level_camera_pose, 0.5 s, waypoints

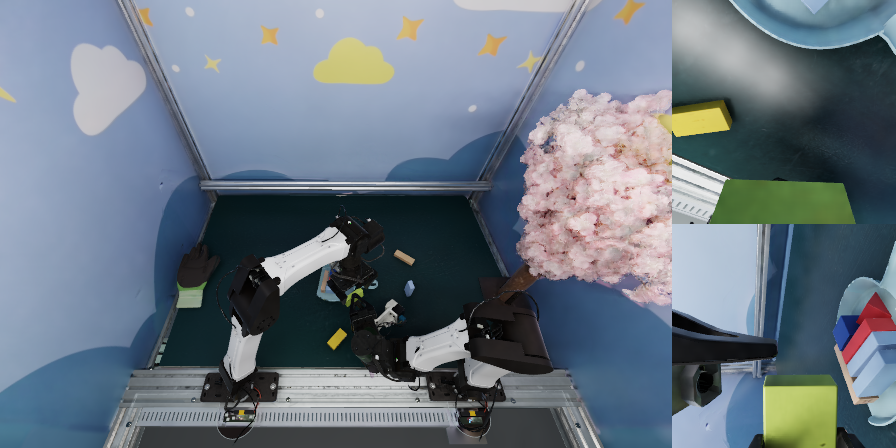R 64 745 333, -25 20 95, 13 98 -17, 28. L 59 725 347, 12 98 -16, 82 -1 58, 80. Camera 869, 1 77 64, 100 -1 0
R516686333475520595513598483028 L515681337512598484582499558080

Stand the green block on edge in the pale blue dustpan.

R516686333475520595513598483018 L515681337512598484581500558051
